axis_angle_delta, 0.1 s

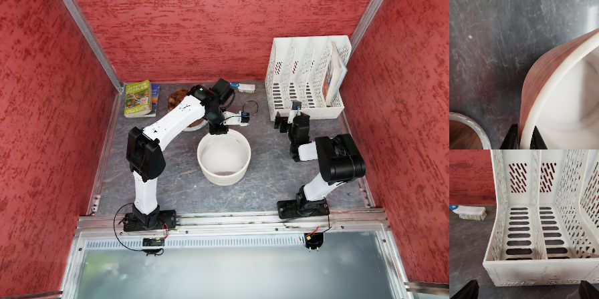R 393 -306 114, 95 -9 -30, -8 -100 3, 89. L 296 -14 172, 7 -28 -96, -99 7 -9, 9. Camera -198 18 957, 46 -3 -89, -8 -100 -1

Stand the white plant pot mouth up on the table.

right position: 0.0 0.0 0.0
left position: -0.2 -0.2 -1.7; rotation: 0.44 0.73 -0.52 4.7; gripper: 0.0
